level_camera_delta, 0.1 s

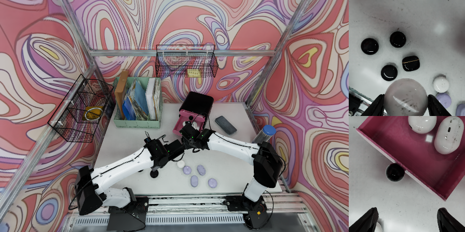R 93 756 436, -8 85 51, 97 -6 25, 71. L -87 708 302, -18 91 38, 82 -7 57, 51. Camera 881, 0 77 64, 100 0 0

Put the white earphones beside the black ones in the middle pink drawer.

R488511467495486501502 L486463512502511499484
